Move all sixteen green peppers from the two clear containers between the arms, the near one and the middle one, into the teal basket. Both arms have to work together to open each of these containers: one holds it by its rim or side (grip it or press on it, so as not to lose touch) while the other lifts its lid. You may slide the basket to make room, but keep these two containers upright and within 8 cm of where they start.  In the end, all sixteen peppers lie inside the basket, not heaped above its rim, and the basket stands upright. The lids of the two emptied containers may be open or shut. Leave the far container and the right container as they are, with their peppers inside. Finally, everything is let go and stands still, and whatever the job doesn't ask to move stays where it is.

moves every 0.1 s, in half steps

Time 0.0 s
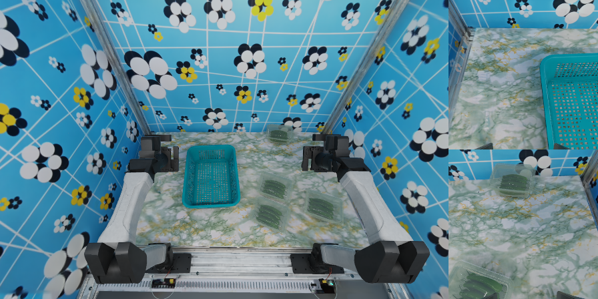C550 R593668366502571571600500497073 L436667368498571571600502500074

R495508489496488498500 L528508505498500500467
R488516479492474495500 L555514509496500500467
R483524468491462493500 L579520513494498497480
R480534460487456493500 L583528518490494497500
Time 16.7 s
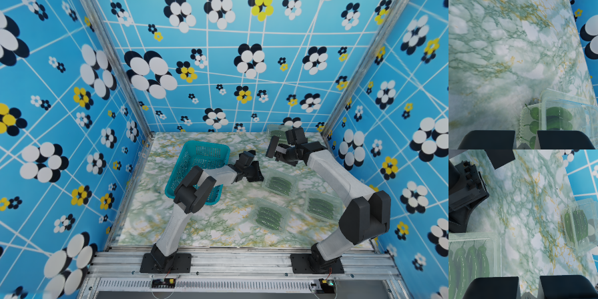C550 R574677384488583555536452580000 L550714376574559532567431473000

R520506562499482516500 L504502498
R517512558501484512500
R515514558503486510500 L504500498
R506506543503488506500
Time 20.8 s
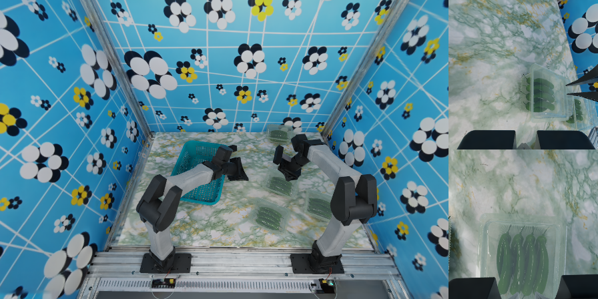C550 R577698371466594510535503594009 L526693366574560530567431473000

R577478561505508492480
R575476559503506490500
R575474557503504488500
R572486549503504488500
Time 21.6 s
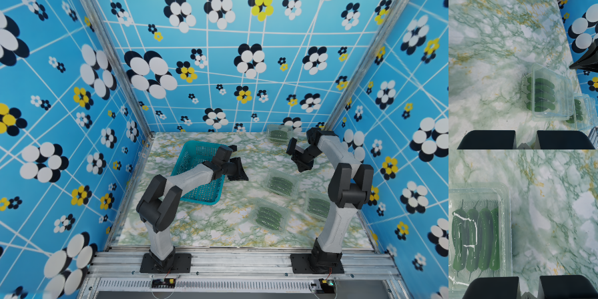C550 R595701381470595509542505591000 L526693366574560530567431473000

R507552515507498493500
R495540516511498491500
R482528516513498491500
R471512513515500491500
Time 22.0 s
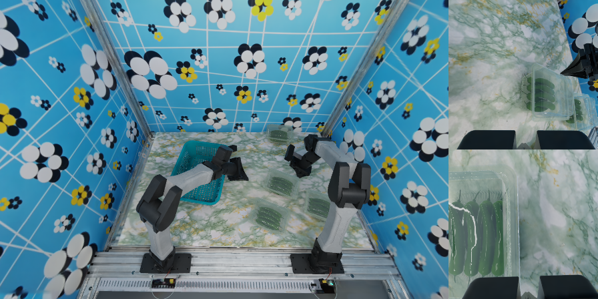C550 R595709378470595506541508591000 L526693366574560530567431473000

R460494514517500494500
R453480512519502494500
R453466512521504494500
R451466507520506496500
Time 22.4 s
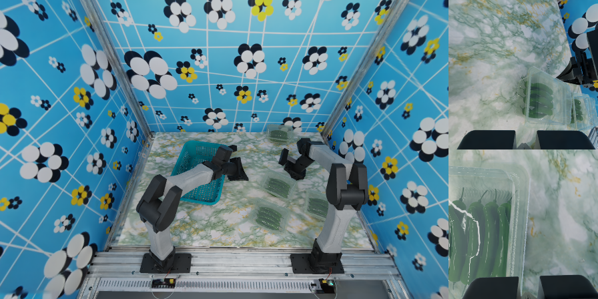C550 R588713375471595504539508592000 L526693366574560530567431473000

R453466508518506496500
R468466515518506496500
R482466522520506496500
R495440532520506496500
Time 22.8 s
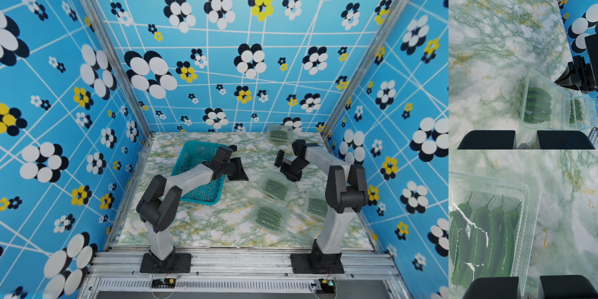C550 R583712373471595504539508592000 L526693366574560530567431473000

R499412534520506496500
R497386534518506496500
R495368532519506494500
R476390500521506490500
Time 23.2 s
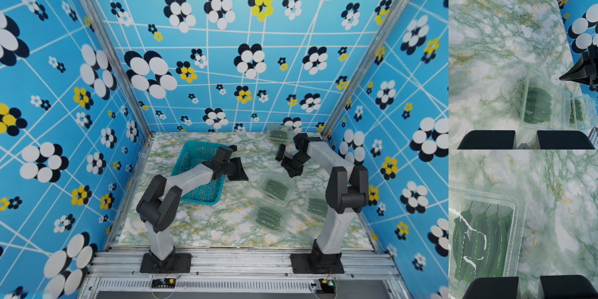C550 R583703377471595509540504592000 L526693366574560531567431473000

R459418466522506484500
R441446440520504482500
R439466440522506482500
R444474459528510483500 L520512518500502500500
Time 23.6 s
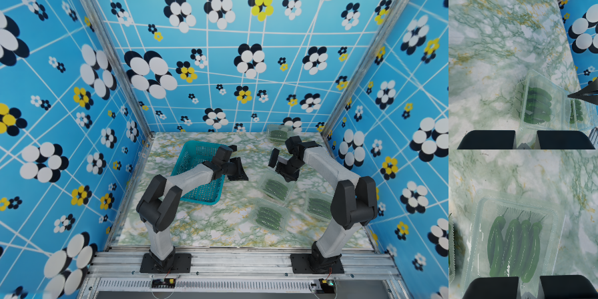C550 R573698364477597509536500593000 L526693366574560531567431473000

R448474471534514483500 L541524536500504498500
R446470477538514483500 L555536551500506500500
R442472474536514485500 L561546552498506500500
R460470494531514491500 L544534528498506500500
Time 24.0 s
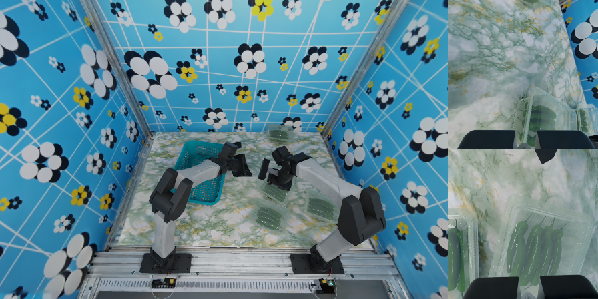C550 R565698355487598516534489593000 L532698375574560531567431472000

R468472495531516493500 L535534511498506500500
R472474493531516495500 L530532503500506498500
R473476485531514495500 L532534505500506498500
R474476494526510498500 L524530502
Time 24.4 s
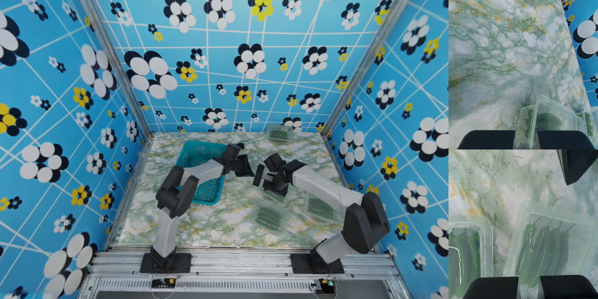C550 R561698350493597522535481592000 L535702376574560530567431472000

R480478498524512500500 L520528498
R484480499522512502500 L518522498
R482482494522510502500 L518520498
R483484490520508502500 L517526494
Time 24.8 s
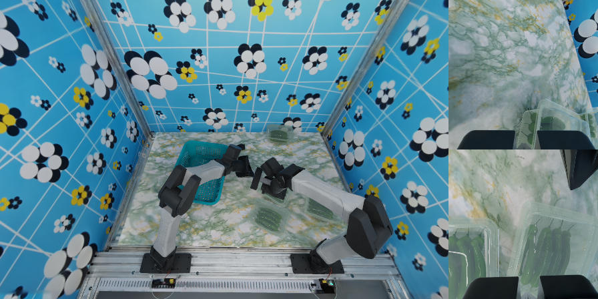C550 R560698348496596526536477590000 L536704377575559530566431471000

R483484492518508502500 L515528491
R485486493516508503500 L513530491
R485486491514508503500 L511534491
R487488491514508503500 L509536489
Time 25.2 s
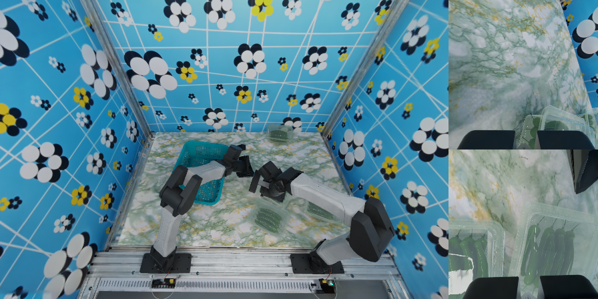C550 R559698346498596530536473589000 L537705377576558530565431470000

R489486493514508503500 L507534489496502504500
R490486499512506505500 L507530487494502503500
R494486503512506505500 L505530486494502503500
R494484503512506505500 L505530486494502503500
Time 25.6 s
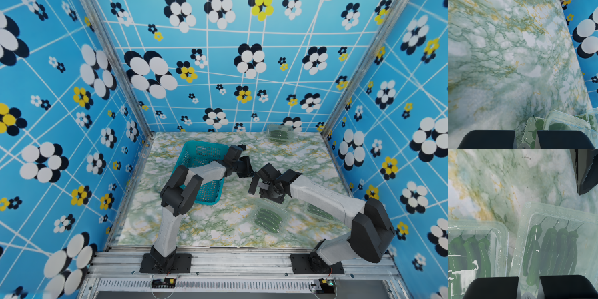C550 R558698345499595530536472589000 L538705377576558530565431469000

R494484503512506505500 L503528486494502503500
R493484505512506505500 L503526488494502503500
R491486505510504505500 L501518490
R491486507510502505500 L499510494
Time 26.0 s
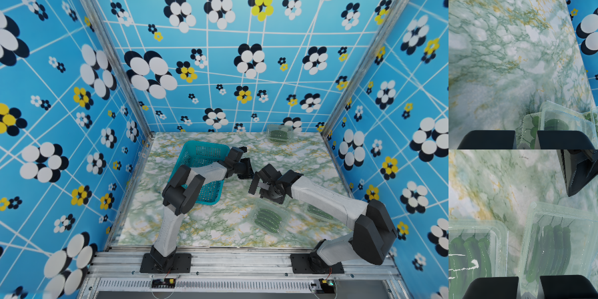C550 R558698344499595532538471588000 L538708376575559528566431470000

R493490509508502505500 L498504496
R495494508506502503500 L498502496
R495498506 L498502496
R498500504 L498502498
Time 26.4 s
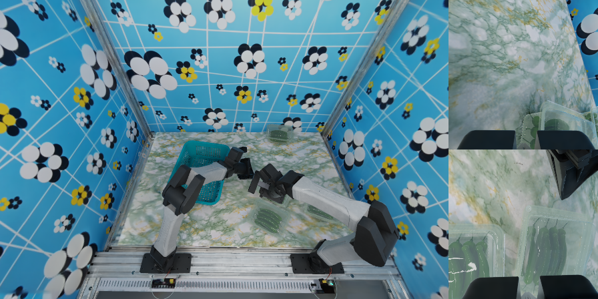C550 R558696345498594535539469586000 L538708376575559528566431470000

L498502496
L498502496
L498502498
L498502498
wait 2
R492508499494510503500
R484514501489520505500
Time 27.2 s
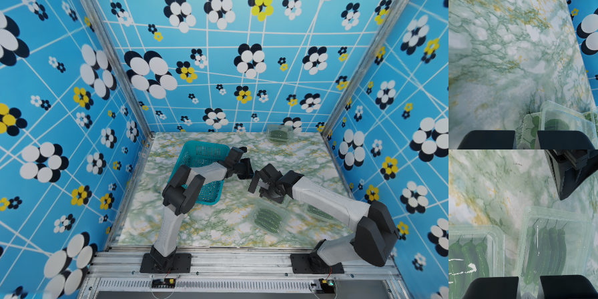C550 R557697345498594535541469586000 L538708376575559528566431470000

R476520500485530509500
R470522501483536510500
R476522498487526511500
R484526497489518507500
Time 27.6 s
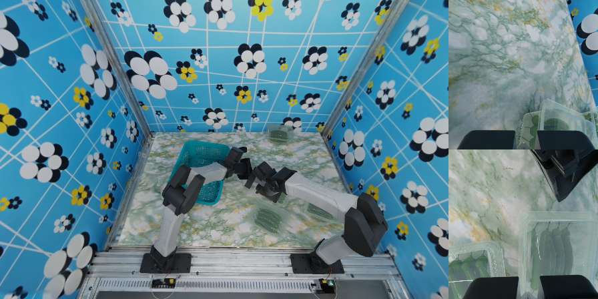C550 R555700346500595532553473580000 L538708376575560528566431470000

R494524495489508505500
R496518500491506505500
R501514506494502503500
R509514515494502503500
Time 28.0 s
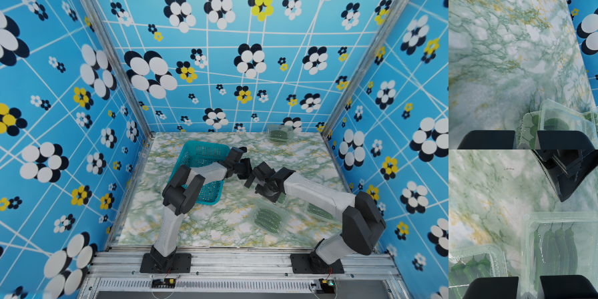C550 R554701346500595531555474580000 L538708376575560528566431470000

R514514521494502503500
R516512526494500501500
R508510519494498501500
R501508512494496501500
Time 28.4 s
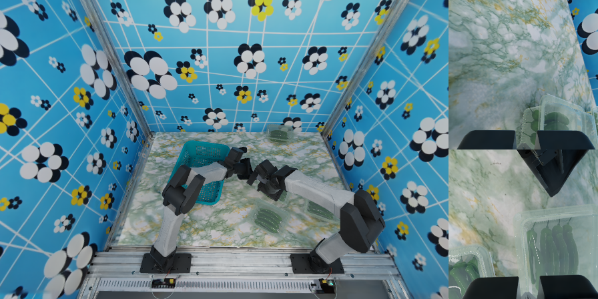C550 R557702348501596530557475578000 L538709376575560528566431471000

R487504505500494500500
R480502500502494500500
R478502498504496498500
R480502498504498496500
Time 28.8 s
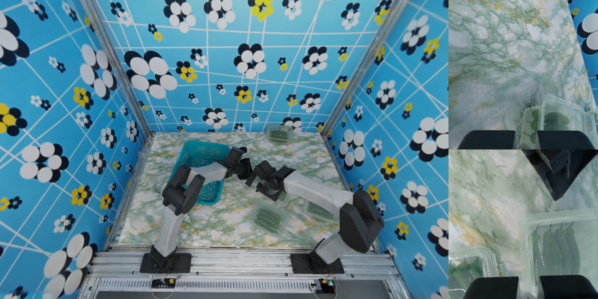C550 R555702348501595531555474579000 L538709376575560528566431471000

R484504497506500497500
R488504495507502495500
R487506493507502495500
R491506491505504494500
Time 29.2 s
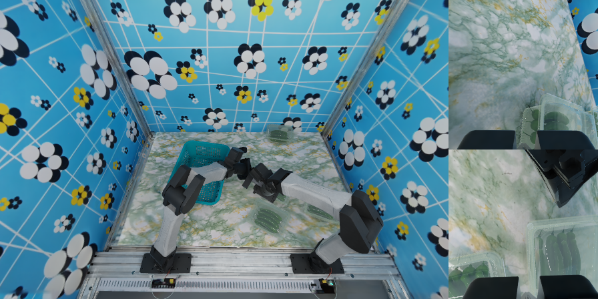C550 R552701347502594534554470579000 L538709376575560528566431471000

R499508494
R504508496
R506510499
R504510496
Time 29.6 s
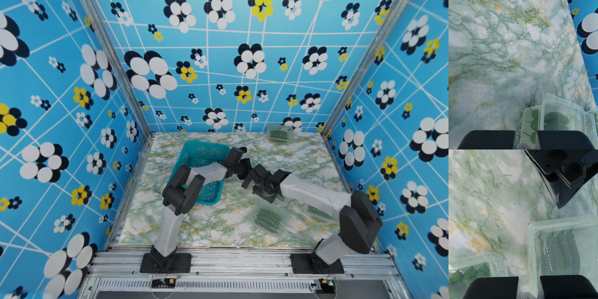C550 R552701347503593536555469578000 L538709376575560528566431471000

R504510496
R504510496
R504510496
R502508498
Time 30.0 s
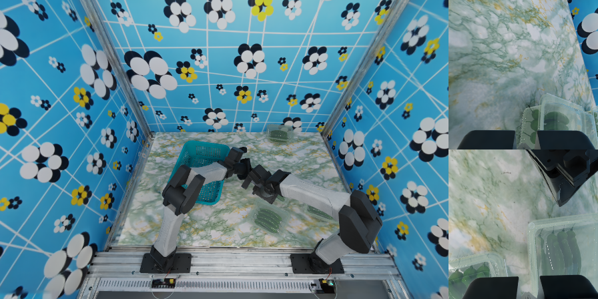C550 R552702347504594535555469577000 L538709376575560528566431471000

R500504500
hold
hold
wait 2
R500504502500494500500 L506510503498508496500
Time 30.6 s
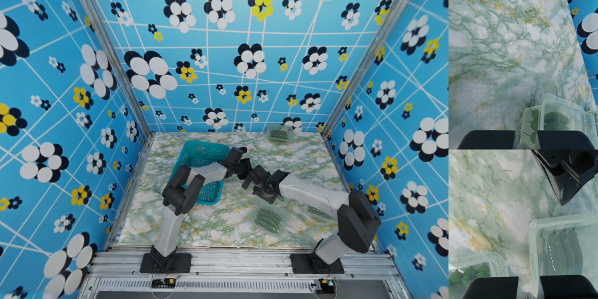C550 R553703347504594535555469578000 L538709375575560528566431471000

R500512502502490500500 L514520505497518494500
R500518502502490500500 L521528508495526489500
R502522500502490498500 L529522517497530488500
R498518504504492498500 L532502519503522488500
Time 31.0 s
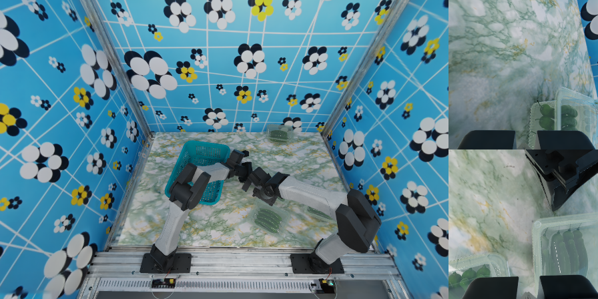C550 R553706346504594535554469578000 L541717374579560515561427470000

R495516508506492499500 L536488519509514489500
R497514508509492495500 L535478511511508491500
R499512508511494493500 L533478511511504493500
R503510510513494491500 L533478511511504493500
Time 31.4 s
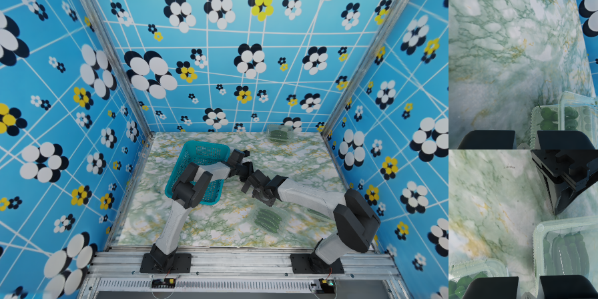C550 R553708347505592539553465577000 L542718374580559512559426468000

R507504513515494489500 L533476509511504493500
R511502515517496488500 L531476511511502493500
R513500515519496486500 L529476513511502493500
R513492513520496484500 L529476517511500493500
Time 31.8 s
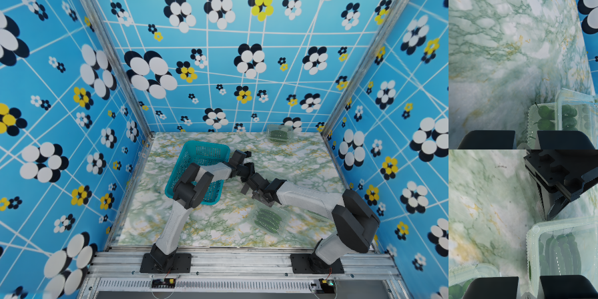C550 R554708348509589546551457574000 L543718373580559511559426468000

R513484511522496484500 L528476521511500493500
R513476511522496484500 L530476523511500493500
R517470514522496484500 L532474523511500493500
R519460516524498484500 L532474521511500493500
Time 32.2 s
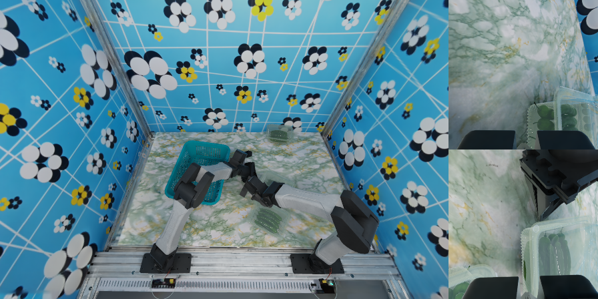C550 R555706350516582554546445570000 L545718374581558512558426467000

R520452520526498482500 L532476519509500495500
R520438524528496483500 L530478519509500495500
R522428526530496483500 L528480519509498495500
R525416532532496483500 L526482519506498497500
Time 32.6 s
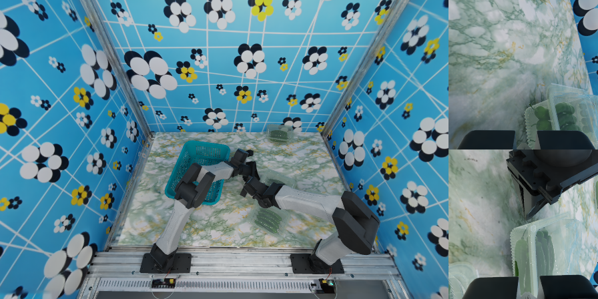C550 R558701352523574563541434563000 L546717375581557512557426466000

R527410535534496483500 L526482519506498497500
R523426534532496485500 L528482519506498497500
R521444530529496487500 L525482516506498497500
R520474526521496490500 L525484514
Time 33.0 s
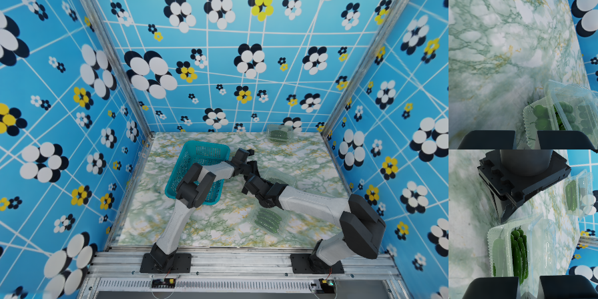C550 R560694356527564572535424554000 L548717376582557512557425465000

R518498520513496491500 L525486516
R516494522502496500500 L527484517
R517488528495498506500 L527484517
R521462534487494515500 L525484516
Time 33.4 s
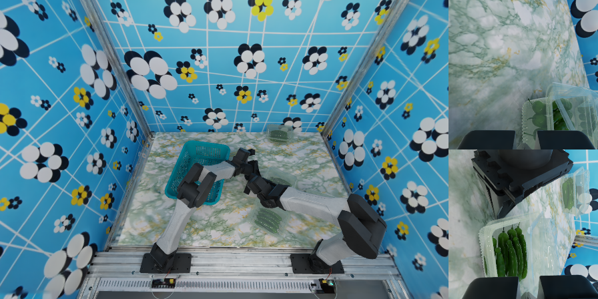C550 R564695358529563572534423553000 L549717376582556512556425465000

R517438538480488524500 L525484516
R516416548475484534500 L523486514
R517406552470480539500 L521486514
R511434531473478530500 L519486512
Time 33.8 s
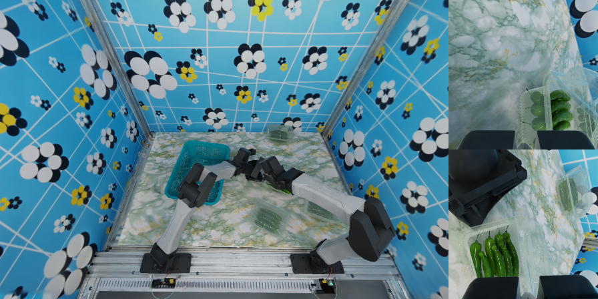C550 R568687367520571568545432558000 L550717377582556512556425465000

R516454524465474527500 L519486512
R520466520459472528500 L519486512
R515470515466476523500 L519486512
R519476528476478520500 L517486510
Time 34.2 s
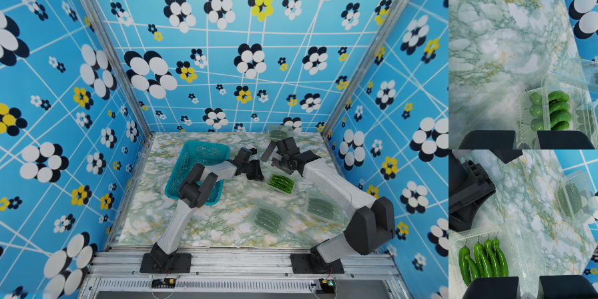C550 R574678376506580560553446566000 L552716377582556513556425464000

R518490524481476514500 L511490507
R525494538487476513500 L505496507
R537488552495480514500 L502500504
R535490557501478512500 L500502500
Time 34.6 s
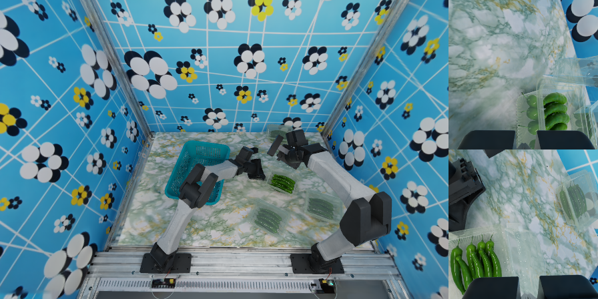C550 R580679382498583556552454571000 L553715378582555514556426464000

R528492563505478514500 L500504498
R520496564507478511500 L502502498
R520498566507482509500 L502502496
R510494547507484507500 L504502496
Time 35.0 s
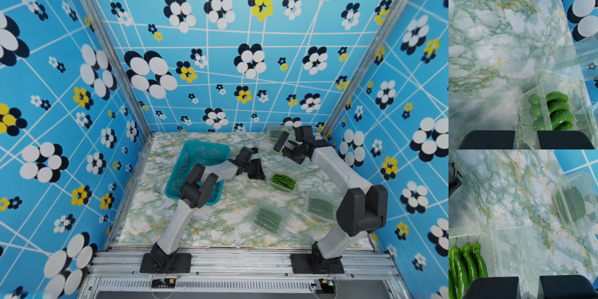C550 R585682390492583555551456574000 L553715378582556514557426464000

R499486532508486505500 L504500496
R478480498499486510500 L483484492
R462482472491488513500 L459466490
R453488449480488516500 L439450488
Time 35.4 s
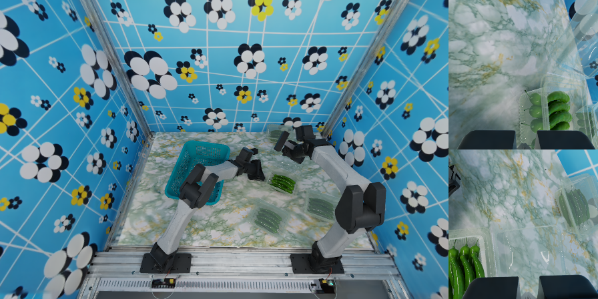C550 R584683390488584553550459576000 L552717376581557513558426466000

R448494429472488517500 L425428483
R448502417466490521540 L420398493507502495500
R450508413464490523540 L420382495511504491500
R463516418466492523540 L427390489511508491500
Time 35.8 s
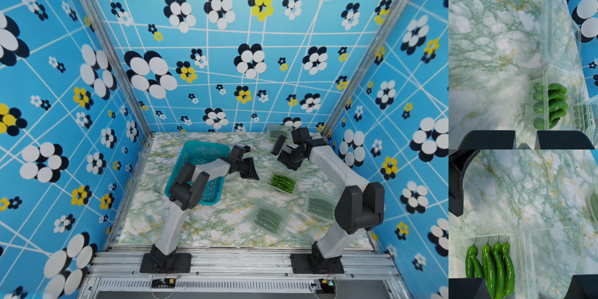C550 R578687381481590539550475583037 L541708376580558516560426468000

R471520427470494521525 L434412480507510493500
R476524433472494517508 L442434474504510496500
R483518444479496514505 L456458472500510498500
R489516451481496512500 L460460472500508498500
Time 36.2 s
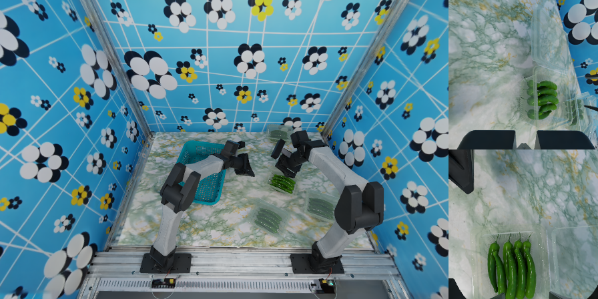C550 R576691375475592530549486586054 L535702376580557515559426467000

R492514459483496510500 L462458474502508496500
R492516459483496510500 L462452476504508496500
R492516461483496510500 L463446483507506495500
R493516463483496510500 L467446485507506493500
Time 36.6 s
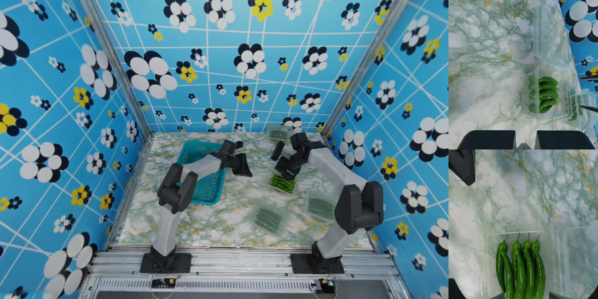C550 R574693373472592526548491587054 L532700375580558515559427467000

R497516464483498508500 L468450481505506494500
R499518466483498508500 L470454481505508494500
R501520466483498508500 L470458479505508494500
R501516470485498507500 L474460481505508494500
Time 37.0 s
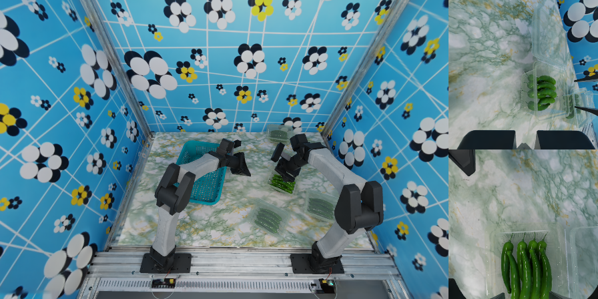C550 R574695371470593523548494587054 L530698375580558514559426467000

R501512472487498505500 L478462482505506494500
R500510476487498505500 L482462482507506495500
R500508476489498505500 L484464482507506495500
R500506478489498505500 L483462484507506495500
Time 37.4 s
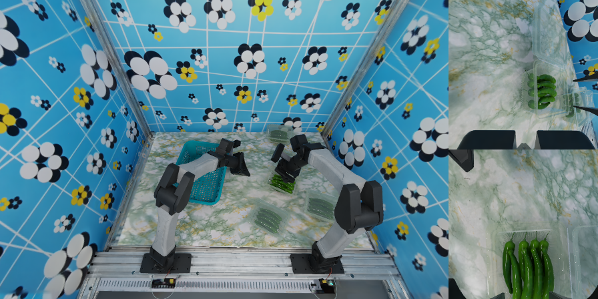C550 R574696370470593522548495587054 L529698374580558514559426467000

R500506478489498505500 L483464484507506495500
R502504480492498503500 L487466489507506495500
R503504486494498503500 L492474495505504494500
R501502492 L498488498
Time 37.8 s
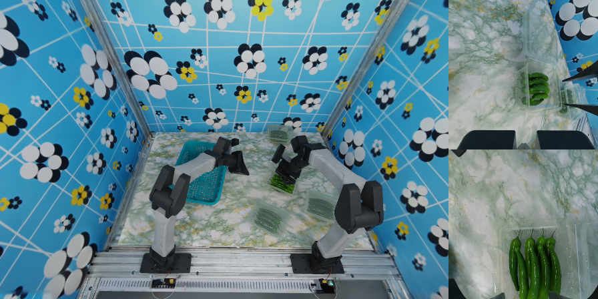C550 R574696368468593518549500587054 L527693373582556514556426464000

hold
L500508498
L500506500
R502500504 L500506500
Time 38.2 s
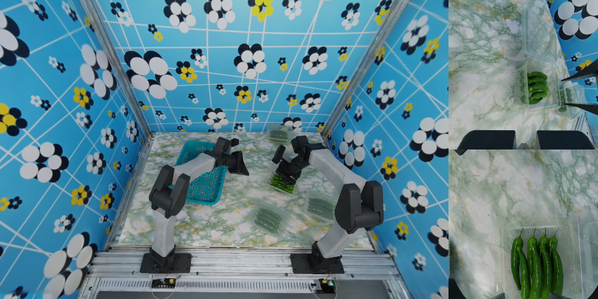C550 R574696367467593517548501588054 L527693372582555513556426464000

L500504502
L502504502
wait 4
R497504528505492492495
R497508554509486487495
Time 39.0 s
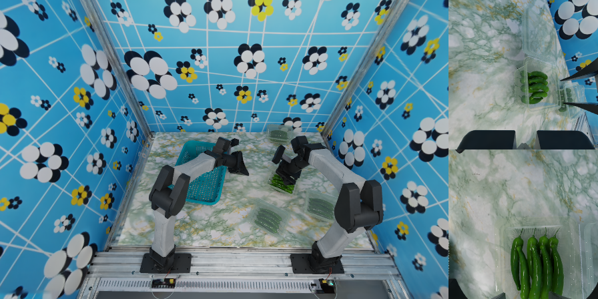C550 R574697367467593516547501588053 L527693372582556513556425464000

R495508578514478481490
R495500594520474478490
R493502574522480482495
R493510550517486486500
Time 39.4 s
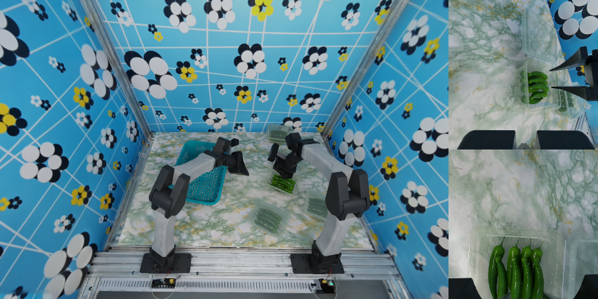C550 R574701377472595516538496592040 L527693372582556513556425464000

R495506528513492491496
R496504522511496493493
R496502518511496495500
R497502516509498495500
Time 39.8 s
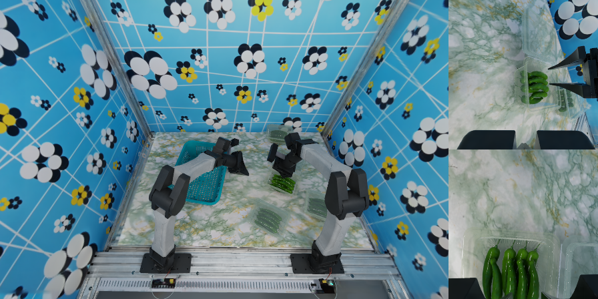C550 R574702379473595517536494593035 L527693372582556513556425464000

R495502514509498495500
R495500512507498495500
R495518510507498495500
R497532506
